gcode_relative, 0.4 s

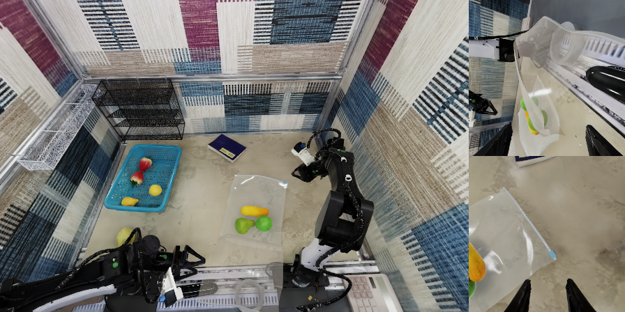R 363 -345 156, 42 44 -79, 60 -79 -13, 36. L 28 60 125, -7 -90 -44, -25 44 -86, 74. Camera -110 -75 883, 62 -1 -79, -4 -100 -2

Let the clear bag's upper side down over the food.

T1 G91 G1 X0.0 Y0.0 Z0.0 A0.0 B0.0 C0.0 S36.1
T2 G91 G1 X2.3 Y-40.2 Z-8.3 A-0.3 B-0.3 C0.6 S74.8
